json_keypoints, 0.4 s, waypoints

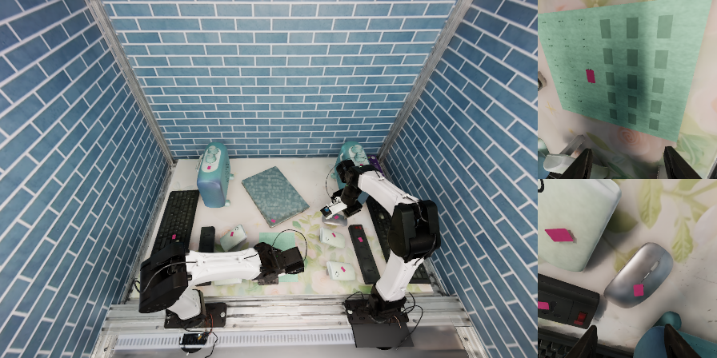R 347 -248 101, 3 0 -100, 89 45 2, 56. L 143 60 76, 38 0 -92, -92 2 -38, 59. Camera -129 64 884, 64 -1 -77, -2 -100 0
{"right": {"points": [343.6, -247.7, 220.5, 313.0, -265.0, 99.7, 380.9, -230.8, 101.5]}, "left": {"points": [97.1, 59.4, 186.6, 106.6, 60.9, 60.6, 179.4, 59.0, 90.8]}}

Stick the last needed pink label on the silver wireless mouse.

{"right": {"points": [332.8, -248.7, 243.9, 300.2, -267.0, 123.0, 371.8, -231.0, 124.8]}, "left": {"points": [93.8, 60.0, 208.6, 105.7, 56.2, 82.7, 178.7, 56.3, 114.9]}}
